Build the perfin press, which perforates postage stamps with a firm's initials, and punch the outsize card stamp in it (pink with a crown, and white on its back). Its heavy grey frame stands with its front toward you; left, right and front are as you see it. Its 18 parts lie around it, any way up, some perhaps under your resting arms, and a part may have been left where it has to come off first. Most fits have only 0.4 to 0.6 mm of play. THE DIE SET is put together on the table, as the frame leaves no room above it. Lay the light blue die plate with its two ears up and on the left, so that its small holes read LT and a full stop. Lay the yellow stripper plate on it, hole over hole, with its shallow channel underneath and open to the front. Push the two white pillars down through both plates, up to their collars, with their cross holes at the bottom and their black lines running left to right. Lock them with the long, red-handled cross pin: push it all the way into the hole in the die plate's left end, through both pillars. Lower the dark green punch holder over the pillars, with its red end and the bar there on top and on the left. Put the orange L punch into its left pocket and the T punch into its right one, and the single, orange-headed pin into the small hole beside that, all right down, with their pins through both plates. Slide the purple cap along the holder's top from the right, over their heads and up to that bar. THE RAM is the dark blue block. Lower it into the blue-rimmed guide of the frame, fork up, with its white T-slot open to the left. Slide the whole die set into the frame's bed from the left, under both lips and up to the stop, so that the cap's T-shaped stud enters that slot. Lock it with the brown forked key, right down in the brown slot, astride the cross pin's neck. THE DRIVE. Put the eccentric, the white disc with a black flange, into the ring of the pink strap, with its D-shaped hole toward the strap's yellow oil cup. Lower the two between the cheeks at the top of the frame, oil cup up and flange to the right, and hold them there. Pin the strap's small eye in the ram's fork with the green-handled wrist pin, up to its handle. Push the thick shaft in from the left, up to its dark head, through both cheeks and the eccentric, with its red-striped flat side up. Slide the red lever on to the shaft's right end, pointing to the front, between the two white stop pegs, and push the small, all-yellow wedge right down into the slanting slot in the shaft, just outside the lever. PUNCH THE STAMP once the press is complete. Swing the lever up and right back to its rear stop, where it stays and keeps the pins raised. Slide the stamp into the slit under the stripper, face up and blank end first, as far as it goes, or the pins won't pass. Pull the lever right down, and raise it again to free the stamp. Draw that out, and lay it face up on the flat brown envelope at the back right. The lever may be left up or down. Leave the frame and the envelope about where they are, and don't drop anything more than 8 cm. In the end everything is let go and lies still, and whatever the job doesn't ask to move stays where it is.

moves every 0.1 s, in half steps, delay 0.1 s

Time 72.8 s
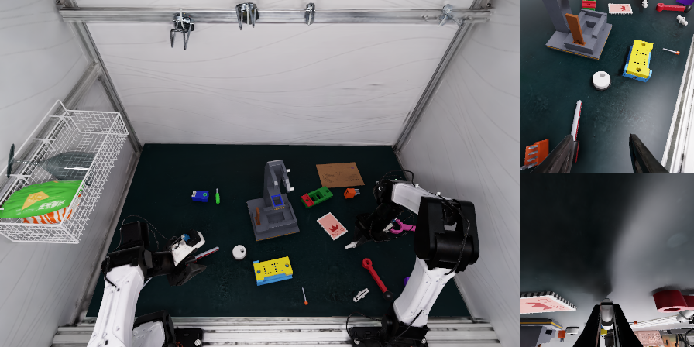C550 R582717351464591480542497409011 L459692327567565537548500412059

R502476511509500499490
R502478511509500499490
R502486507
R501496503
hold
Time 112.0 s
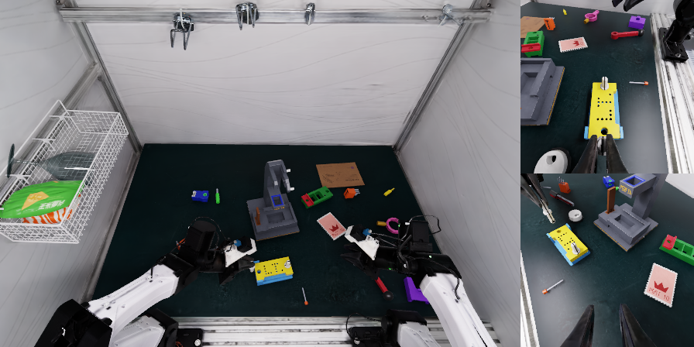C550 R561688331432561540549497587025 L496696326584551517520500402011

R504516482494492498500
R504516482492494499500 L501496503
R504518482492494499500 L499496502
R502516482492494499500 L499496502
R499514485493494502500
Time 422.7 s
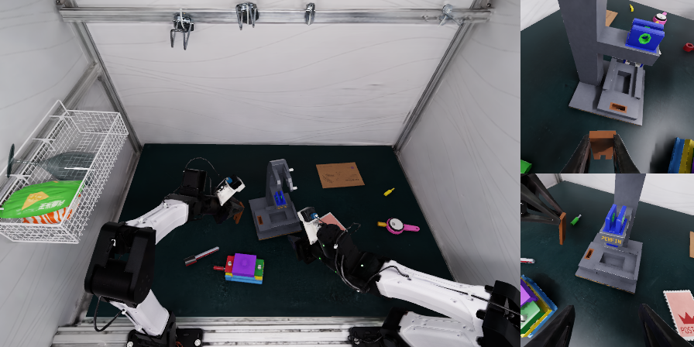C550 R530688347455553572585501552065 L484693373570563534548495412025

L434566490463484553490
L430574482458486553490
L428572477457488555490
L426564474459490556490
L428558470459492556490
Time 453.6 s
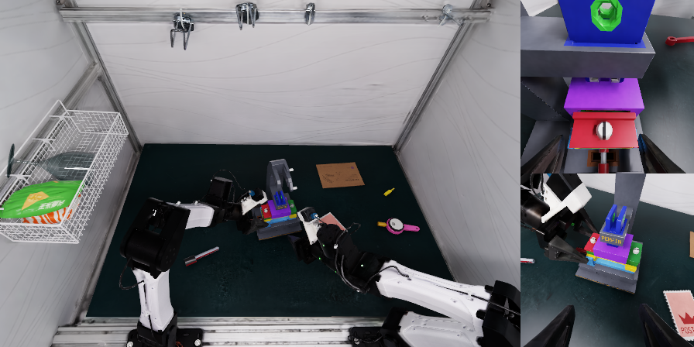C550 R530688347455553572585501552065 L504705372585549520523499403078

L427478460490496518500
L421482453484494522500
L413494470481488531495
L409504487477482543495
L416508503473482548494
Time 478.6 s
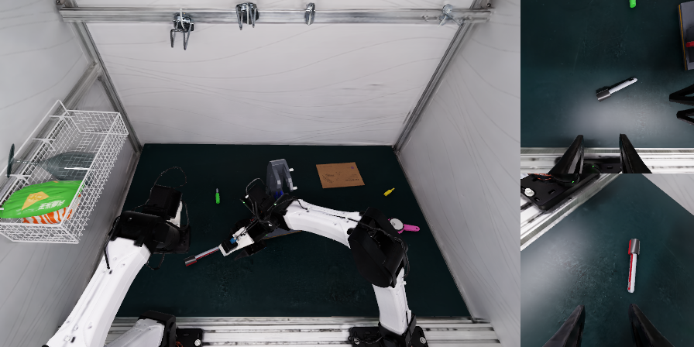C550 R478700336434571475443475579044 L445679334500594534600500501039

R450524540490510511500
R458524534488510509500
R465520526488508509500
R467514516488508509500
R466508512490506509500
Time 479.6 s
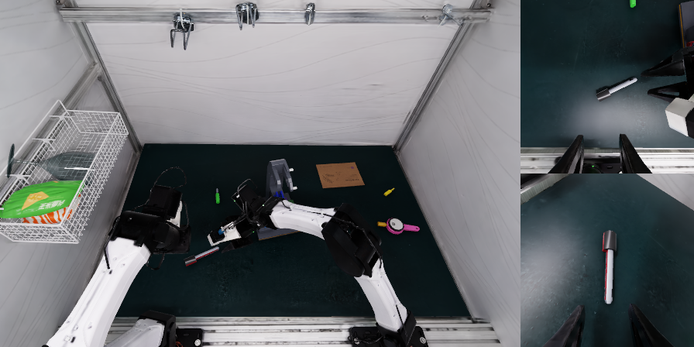C550 R467709347428567480454476585044 L445679334500594534600500501039

R481508500492502506500
R484506498492500504500
R486502497492500504500
R489498496492498504500
R492498493493498502500
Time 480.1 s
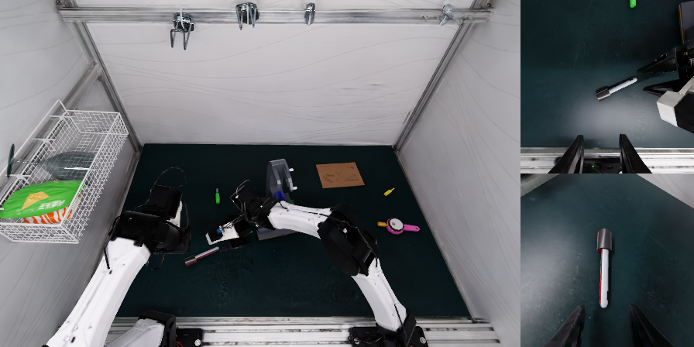C550 R466711348427566480455477586044 L445679334500594534600500501039

R493498491493498502500
R495500490493498502500
R497502490493498502500
R498502493
R498500495
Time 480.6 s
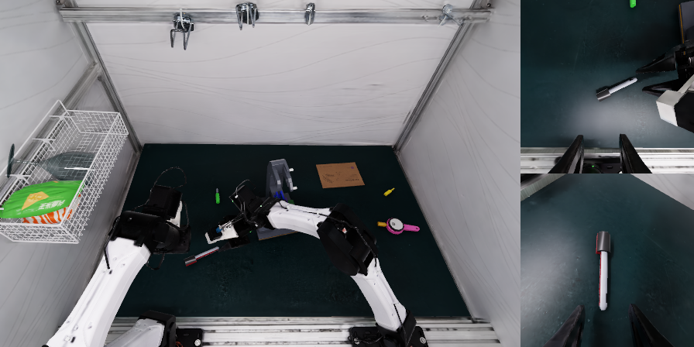C550 R465711347427565479455478587044 L445679334500594534600500501039

R499498497
hold
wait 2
R489510496
R479520493
R479522493
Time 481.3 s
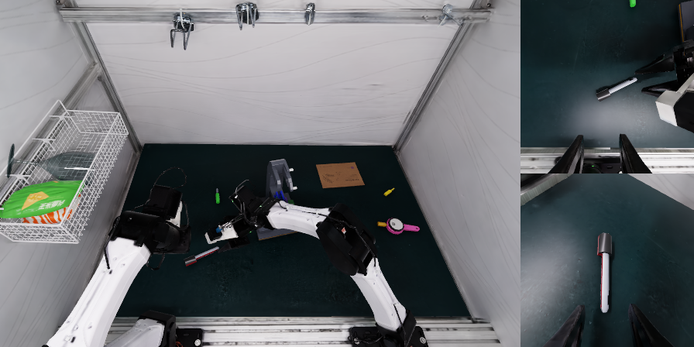C550 R464711347427564478455479587044 L445679334500594534600500501039

R477524492
R479520495
R479516499
R483512500504504501500
R485512501504504499500
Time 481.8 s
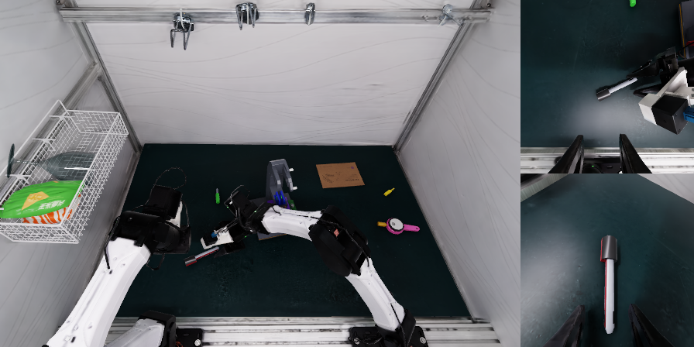C550 R461715344427564476454481587044 L445679334500594534600500501039

R484512503504504499500
R484516503504504499500
R484518503504504499500
R488514504505504498500
R491508507507504498500
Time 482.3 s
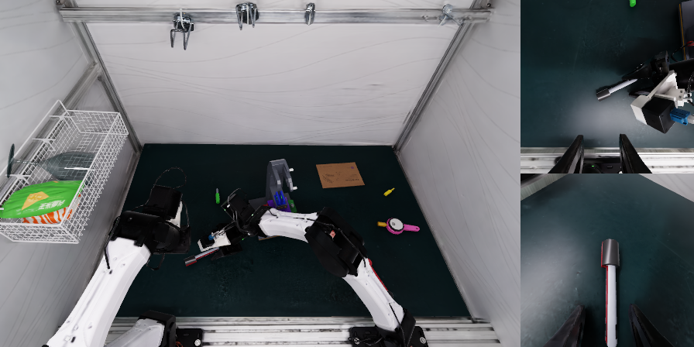C550 R459717343427563475455481587044 L445679334500594534600500501039

R493504508507504498500
R495504509506502500500
R495504509506502500500
R495504507506502500500
R498504506
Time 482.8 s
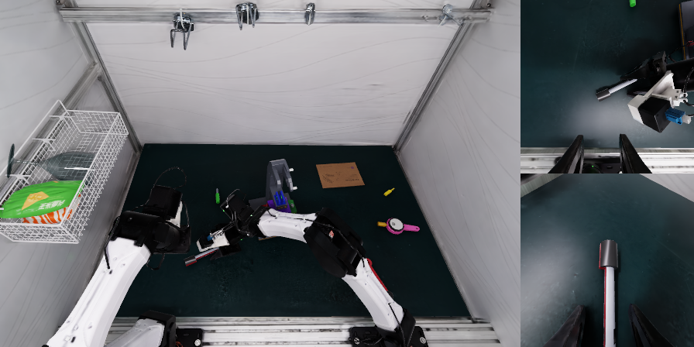C550 R458717344426563477455480587044 L445679334500594534600500501039

R499504504
R499504502
R502504501
hold
hold
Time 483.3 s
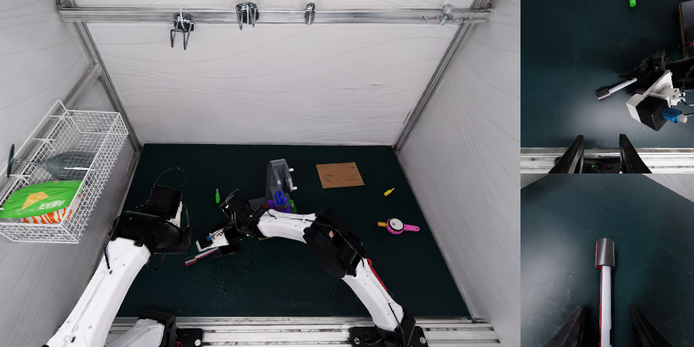C550 R458718345426564479456478587044 L445679334500594534600500501039

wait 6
R501504498
R501506496499500497500
R501506496
R501506496
R501506498
R501506498
R501506498
hold
R501502498498500499460
R501502498498500499460
R500500500498500499478
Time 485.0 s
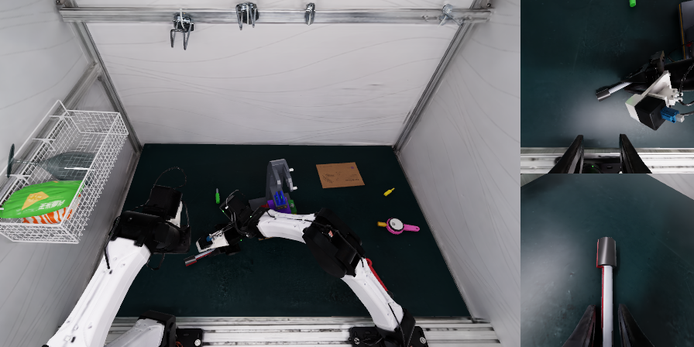C550 R458719344427564478456479587011 L445679334500594534600500501039

R500498500500500500490
R500498500500500500490
R500498500500500500490
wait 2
R500478500
R500456500
R500456500
R497458501
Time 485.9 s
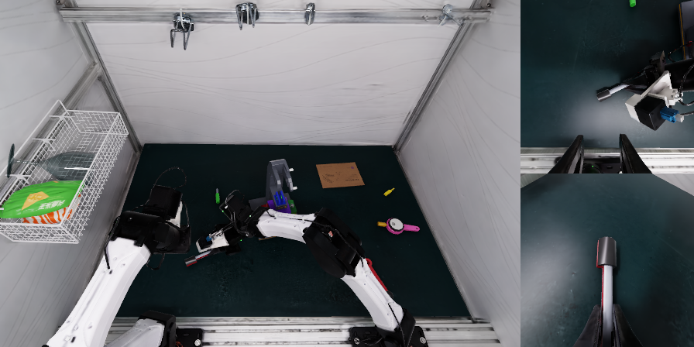C550 R458718344428566477455482587011 L445679334500594534600500501039

R497458503504500506490
R494458504504500506490
R494458504504500506490
R494460504504500506490
R492460506506500508490
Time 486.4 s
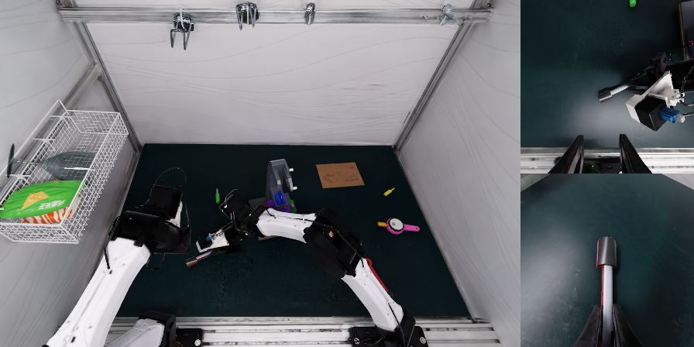C550 R459718343429567476455483588011 L445679334500594534600500501039

R492466506506500508490
R492478506504500506490
R494492504
R497502503
R497506501
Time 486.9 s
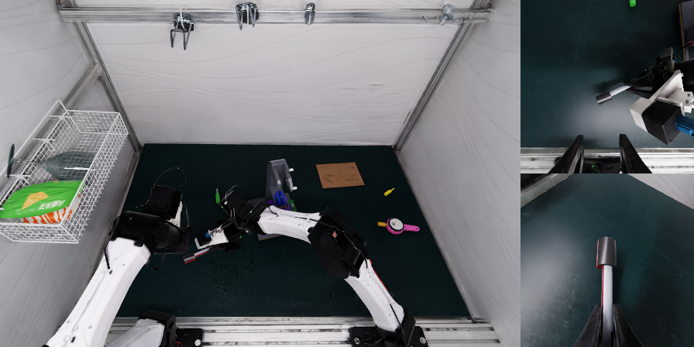C550 R458712344427565478455480587011 L445679334500594534600500501039

R497506501
R499506502
R500508500
R500508500
R502508501
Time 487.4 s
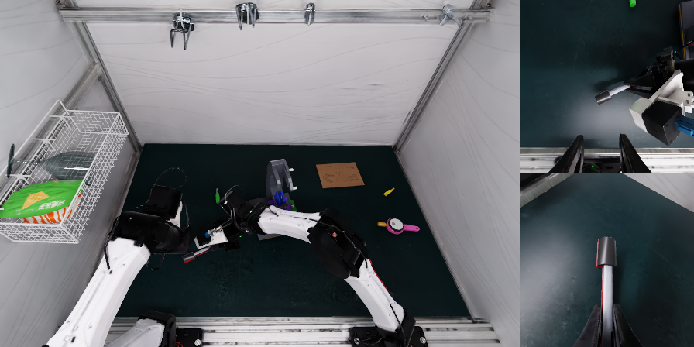C550 R458712344427564478456479587011 L445679334500594534600500501039

R503508499
R503508499
R521486495495500496490 L504494499503508497500
R540464489493502495490 L511488498505518493500
R557442484489502494490 L518482496508526490500
R567422477487502495490 L520482498511530487500
R570412480486504497490 L521484501515532486500
R574420477482504496490 L520488503515532486500
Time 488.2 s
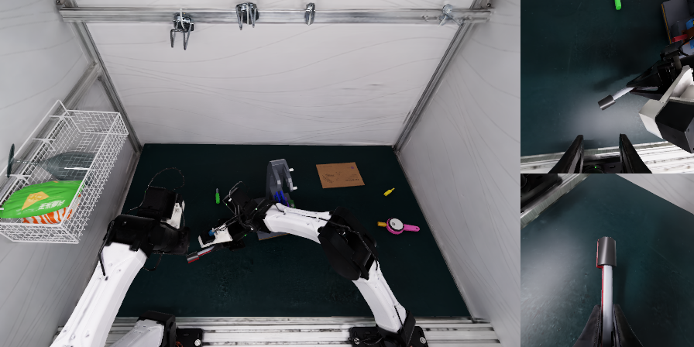C550 R464703342427565478457481588011 L447677333509592538599495489039

R578434470477506492490 L521490505519534488500
R582444465472506490490 L522490510521534488500
R585448462470508489490 L524488510523532489500
R587448463465510490490 L523486512525534490500
R588446461461514491490 L523484514527534490500
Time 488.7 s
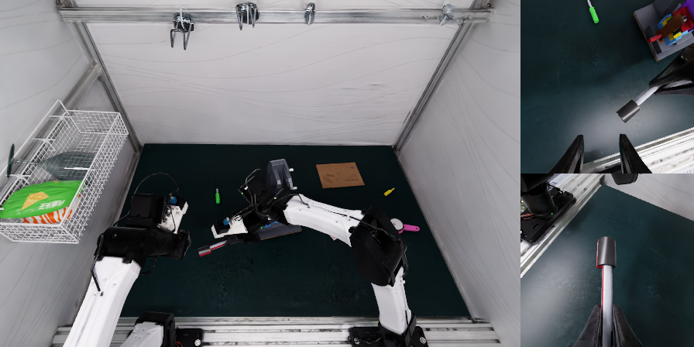C550 R477689340428565477461489591011 L449676333521587545595492471039

R583448461461514491490 L522484516529532491500
R586450460455518489490 L524482517532536492500
R586452460450520487490 L526478517539538492500
R568470464457516489490 L522480516532530494500
R563474465453518488490 L522478516533532497500
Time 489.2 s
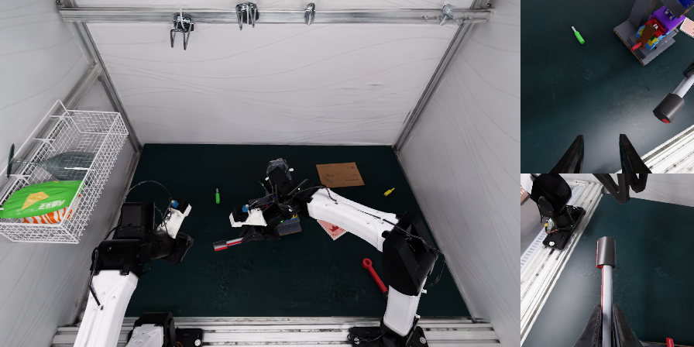C550 R489679337427563474470505595011 L451675334531579553589495455039

R563478465449520489490 L523476519537534498500
R565476466445522487490 L521476518543538498505
R566470470443526488490 L523474519547540499505
R557468471443526488490 L525468519550540503500
R550472471442524490490 L528464518552542503500
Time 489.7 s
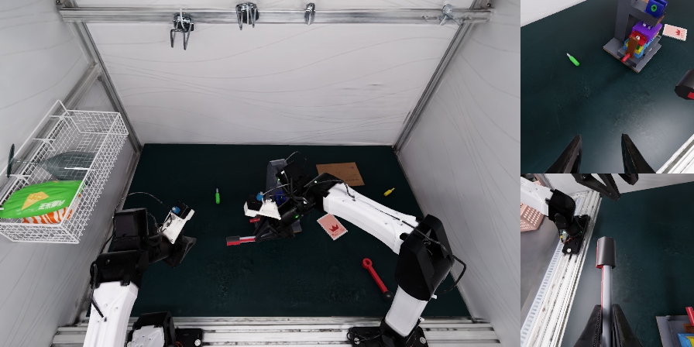C550 R499673336426561470486530594011 L453673336542566563579507439043

R545476473442524490490 L526464516553542506500
R540476478442526490490 L524466515552540508500
R534476482444524491490 L525468513552540510500
R531474485446524492490 L526466511552540510500
R524474487445524494490 L525466509554538510500
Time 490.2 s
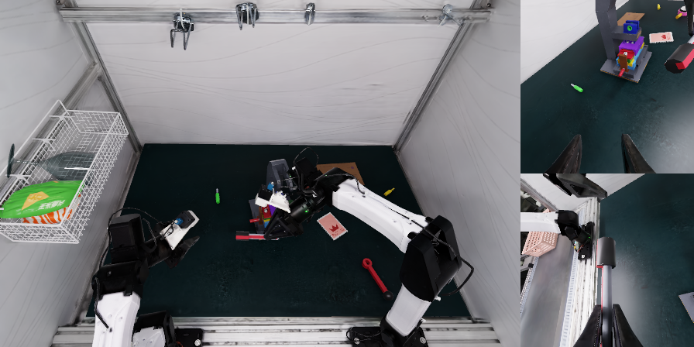C550 R505671335425557466501552585011 L456671338552552568565528429043

R518472490445524494490 L526468505554538510500
R505476487444524495490 L527468503554538510500
R491480482443524495490 L527468503553538512500
R491486484455516497490 L525468500553538512500
R496492486466510499490 L527470497555538513500
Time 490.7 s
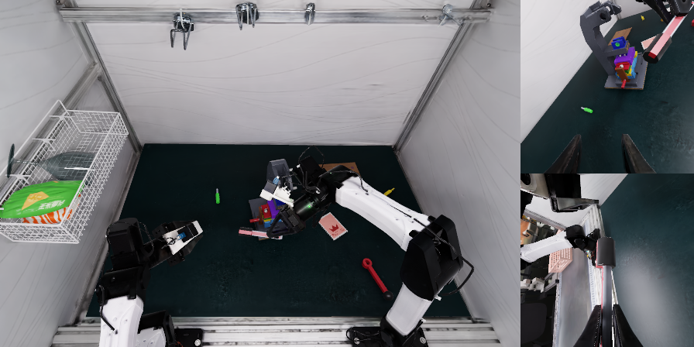C550 R506668335422551463517573566011 L459669339563536569546554430043

R500496487477504500490 L530472493555538513505
R500498487482502502490 L533474490553538512505
R501500490487500502490 L536474489553540512500
R501500490487500502490 L536476487551540511500
R503502491489500500490 L534476487547538510500
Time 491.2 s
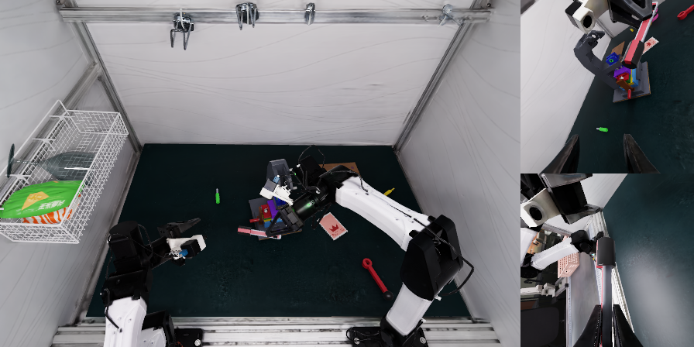C550 R505667335421548462518577561011 L463667338574523564527576441047

R503504492492500499490 L532478488544534509500
R505508493492500497490 L528478486540530508500
R503506497 L528480486537530509500
R503504499 L535486485538534507500
R500504500 L542492483538538507500
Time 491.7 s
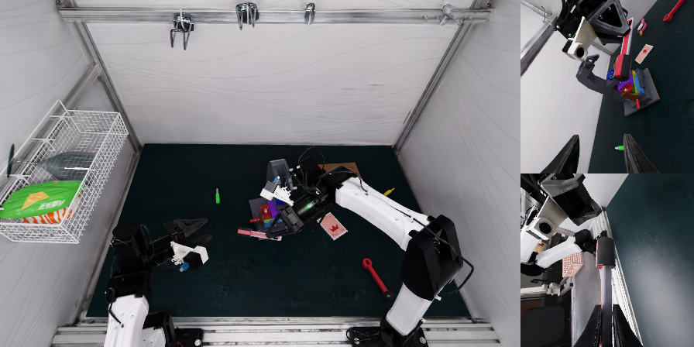C550 R506667333421547460518580558011 L468665337583514554513589457047

L550502479532542505500
L549504481527542503500
L538500483521532501500
L534500488515524499500
L531498490511518500500
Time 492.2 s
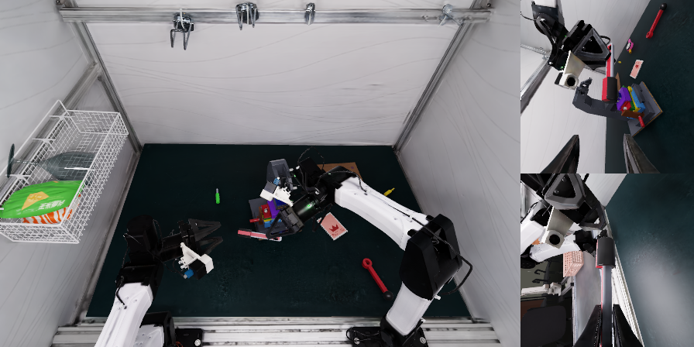C550 R506668333422547459518580557011 L476668336592511538502594466047

L531498490507516498500
L525498494504512499500
L522502499503508499500
L519504500501506498500
L518504502499506497500
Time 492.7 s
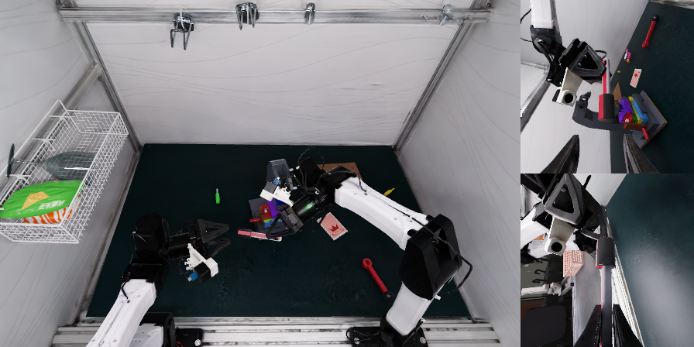C550 R506668333422547459518580557011 L481667334595509530499596472047

L516504502498506499500
L512502502
L506500500
L504496501
L502494501
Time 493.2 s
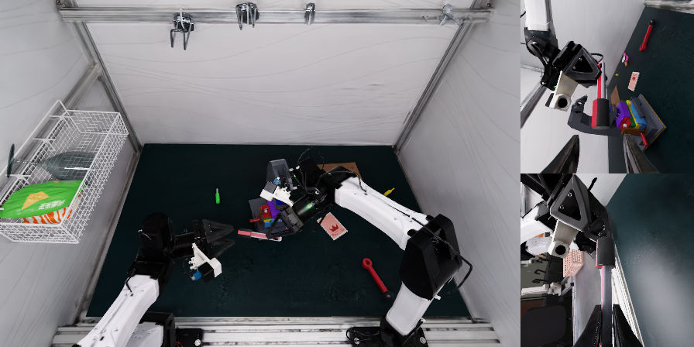C550 R506668333422547459518580557011 L483669334596510527499596470047

L502494501
L502494501
L502494501
L502496501
L501494503
L499496502
L499496502
L499496502
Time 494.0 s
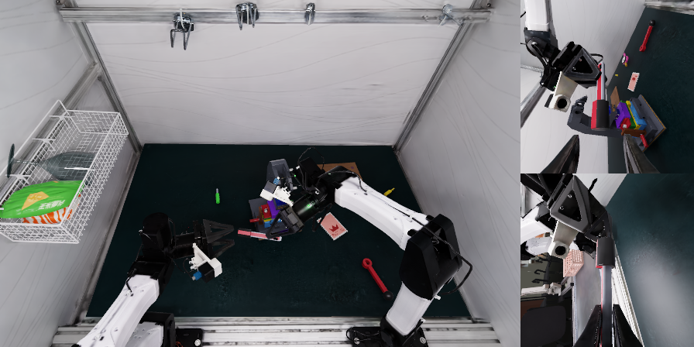C550 R505668333421547460518580557011 L483669334596510527499595470048

L499496502
L499496502
hold
hold
hold
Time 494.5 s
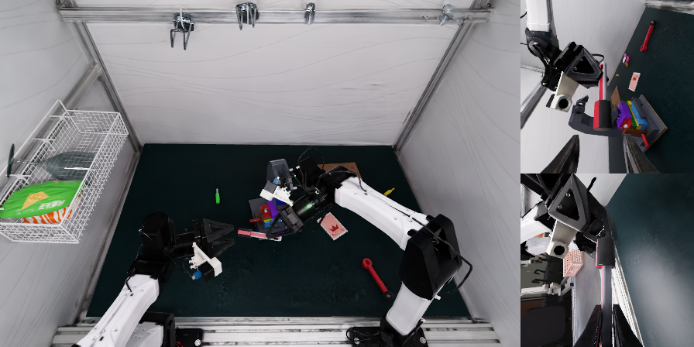C550 R505668334422547460518580557011 L483668334596510527499595470048

hold
L515500499487500502500
L528498499473502503500
L535500502466500505500
L532510507466498507500
L523518506468494506500
L519520507477494505500
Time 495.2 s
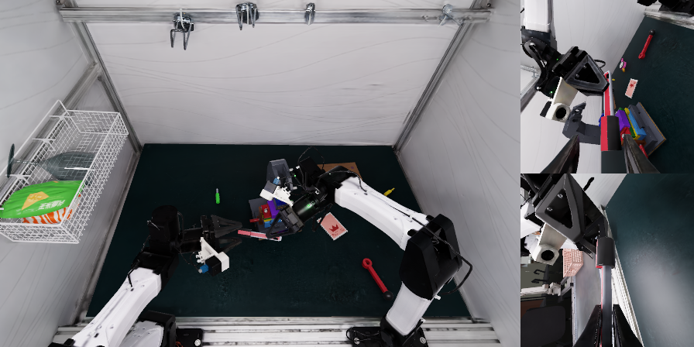C550 R505668334422547460518580557011 L490666334596515523496591459048

L515516505486496504500
L517512506490496503500
L517508506
L517502506500498500500
L511500506
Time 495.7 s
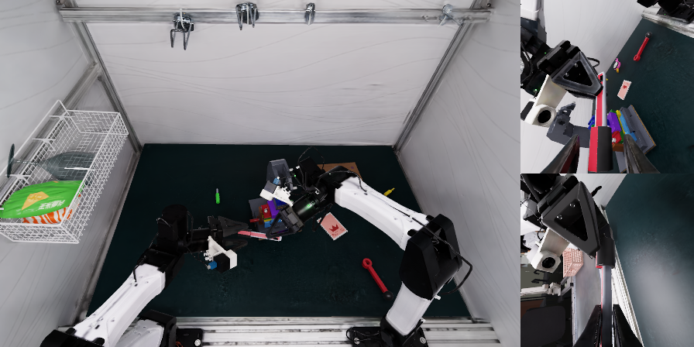C550 R505668334422547460518580557011 L493669335596518523495588452048

L504500506
hold
hold
hold
hold
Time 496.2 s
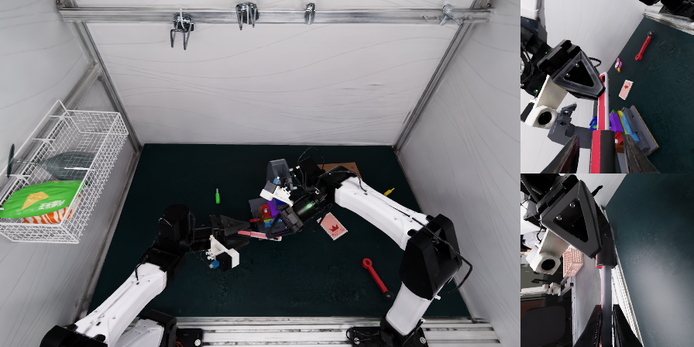C550 R505668334422547460518580557011 L493668335596517524496588453048

hold
L501504498
L501504498
L501504498
L498504493
L497504490501498503500
L497504490
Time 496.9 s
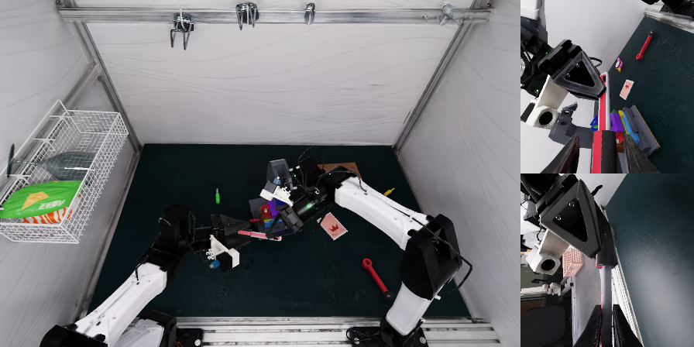C550 R505668334422547460518580558011 L494668336596517524496589454048

L497506490
L496512492
L498514495
L498512495
L498510495
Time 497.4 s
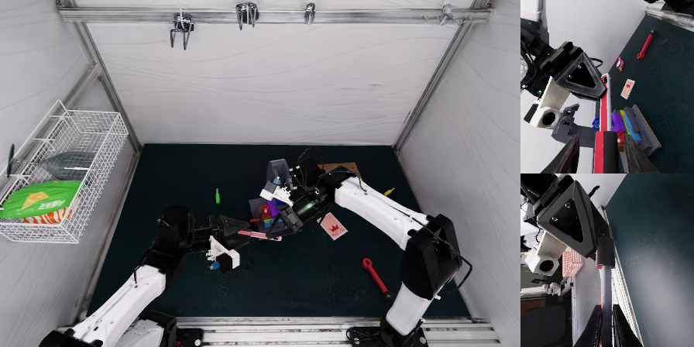C550 R505668334422547460518580558011 L493668335595517525496589455048

L498510495
L498506495
hold
hold
L500500500500500500462
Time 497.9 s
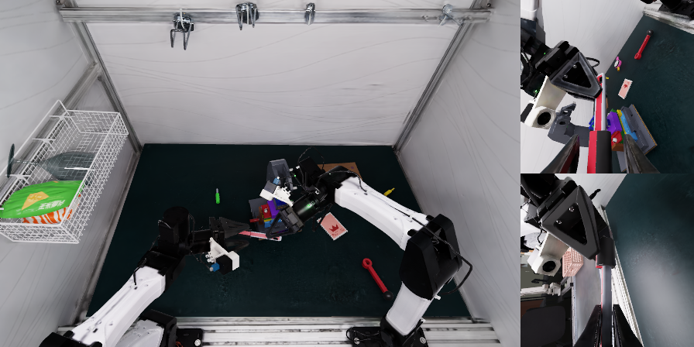C550 R505668334422547460518580558011 L493669334595518525495589454048

L499500502500500500462
L499500502500500500480
L500502500498500499488
L500502500498500499488
L500500500498500499488
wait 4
R500500500501500503515
R500500500501500503515
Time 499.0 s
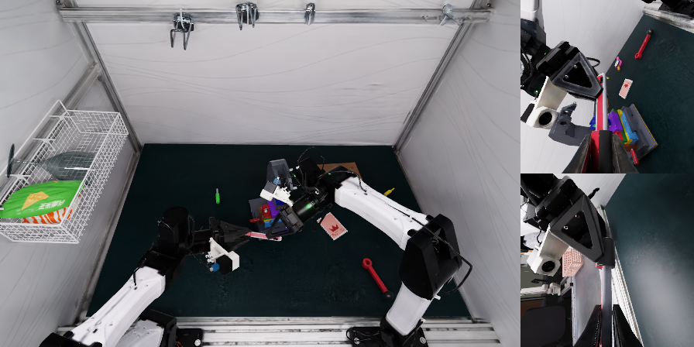C550 R505668334422547460519580558011 L493669334595518525495589454023

R501500498499500502513
R502500494
R503500492
R504502495
R517494500
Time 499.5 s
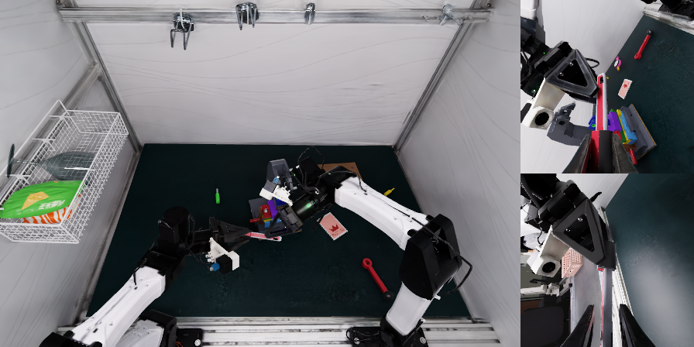C550 R505668334421547460518579559024 L493669334595518525496588453023

R528490504
R535486508
R527484507
R521484507
R518488504
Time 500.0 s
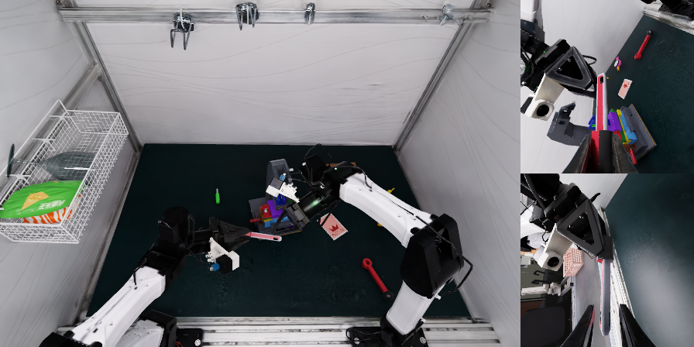C550 R509665336421547461518579558024 L493669334595518525496588453023

R517490506
R516492508
R516492508
R516492510
R513494507
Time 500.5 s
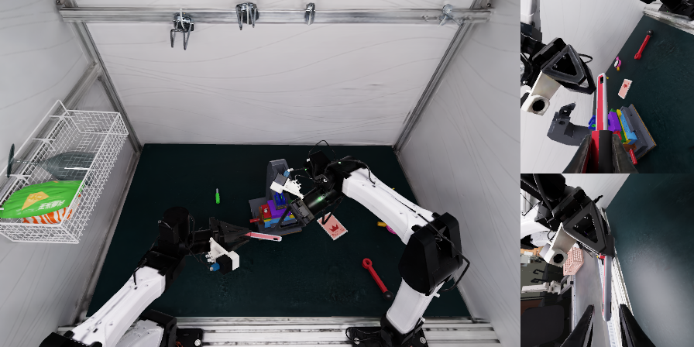C550 R512663337421547461517579559024 L493669334595518525496588453023

R508498503
R504500499
hold
hold
hold
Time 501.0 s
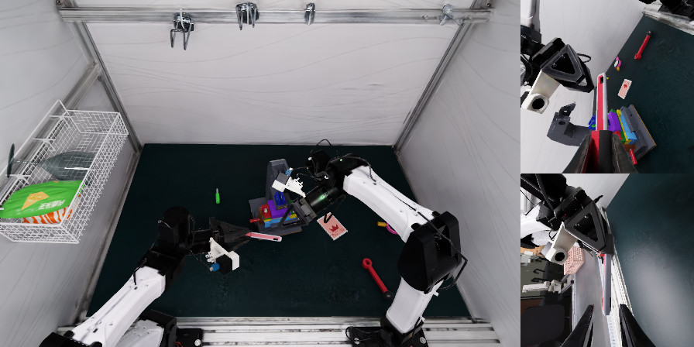C550 R513663338421547460517579559024 L493669334595518525495588453023

hold
hold
hold
hold
hold
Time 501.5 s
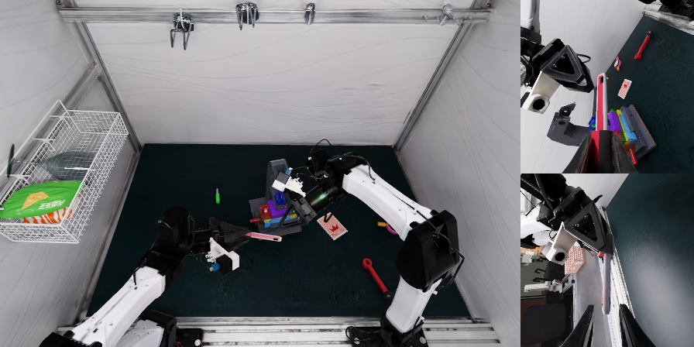C550 R513663338421546460517580558024 L493669334595518525495588453023

R514504503503504491500 L495492513495496502490
R528508505505508480500 L491484526486492504490
R540510508507512473500 L487476536479488505490
R548510508509514467500 L483472543474486508490
R558506503511518462500 L477474553470484508490
R568502500514520460500 L471478566465480509490
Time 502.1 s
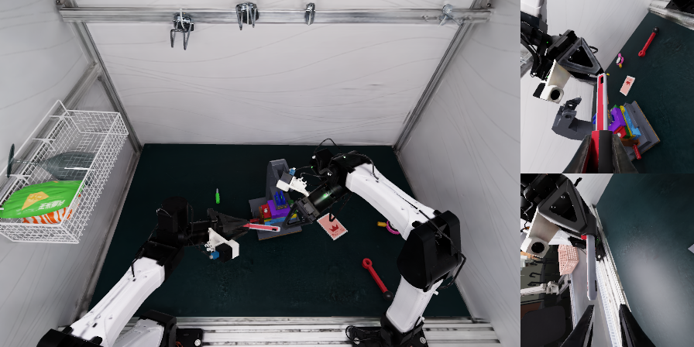C550 R518665340424554463528577557024 L492664340594521527496585448022

R560500498513518464500 L474486557470482508490
R567508496511522463500 L471488558470480507490
R572518493510526459500 L467490563468478508490
R564520493508522465500 L470492555473480505490
R568518494511526463500 L466492560473480505490
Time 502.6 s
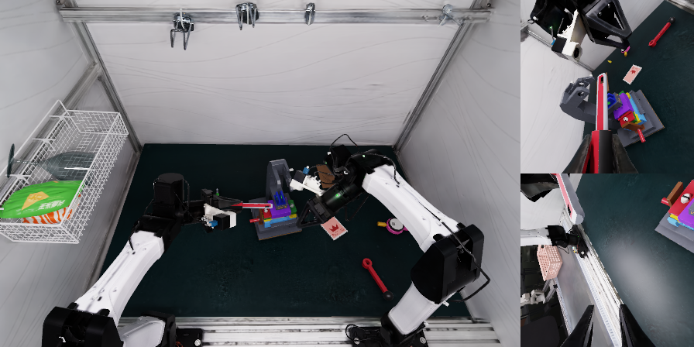C550 R529665340433571477549565557024 L486659354589529534501575434022

R573520498511528462500 L464496561468478506490
R562522498509524467500 L470498555473482505490
R568520500512528466500 L478510558471480505490
R575524499513532464500 L485522556466478505490
R587526499516538461500 L488520547473482503490
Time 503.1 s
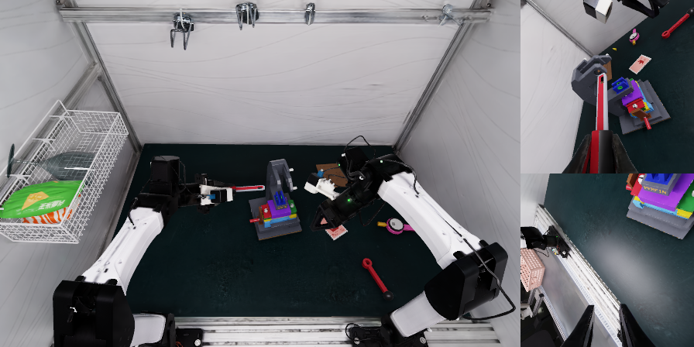C550 R538667339442581487565555553024 L482658364585535538506566425022

R593522501520540460500 L488512528482486504490
R594520505523542459500 L491504507489490502490
R593522507523544459500 L492498506493492502490
R592524509522544461500 L494496506496494501490
R592524509521546463500 L494496504
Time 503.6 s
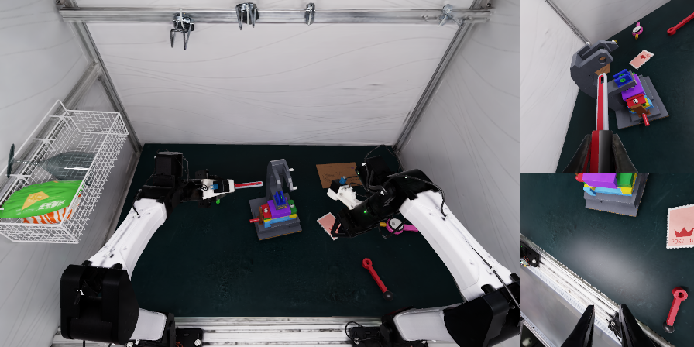C550 R555670336461592506586534539024 L481661368583540539510559420022

R590524508523546464500 L494496504
R588522508523546466500 L497496503
R584522508524544468500
R577518510523540472500
R566516510521536476500
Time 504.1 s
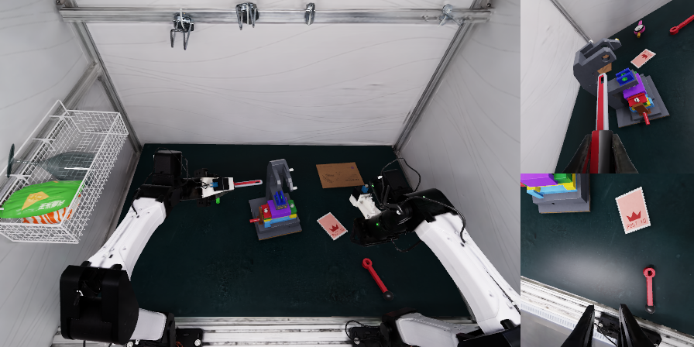C550 R569674334480596521597515521024 L481660369582541540511558419022

R555514513518530479500
R546514514517526481500
R542514515515522482500
R538512513516522484500
R536510513515520486500
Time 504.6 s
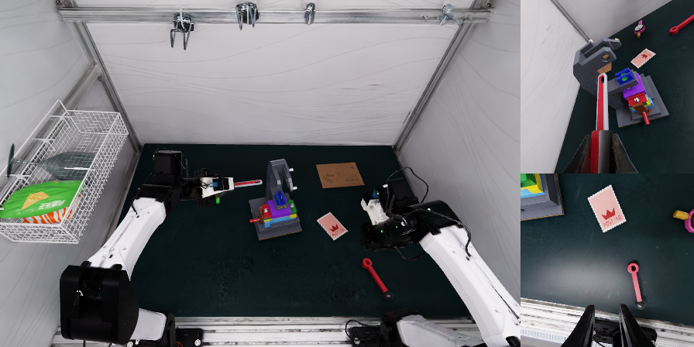C550 R574677334490596526599508512024 L481660369582541540511558419022

R534508512515520486500
R534508512515518486500
R529506514515516488500
R523502512512514489500
R518498515512512491500
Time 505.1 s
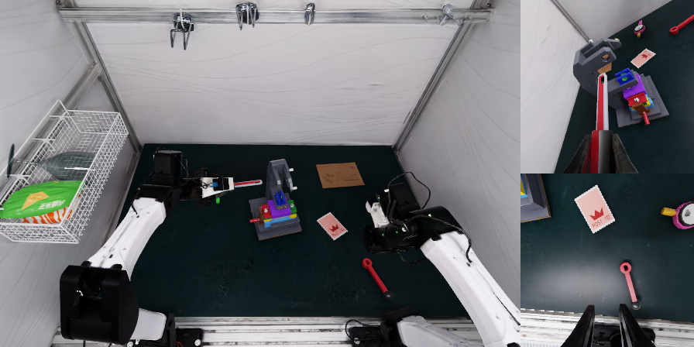C550 R577679333495596529600503506024 L481660369582541540511558419022

R517498512511510493500
R516498514511510493500
R514498513511508493500
R513500511510508495500
R511500506506506496500
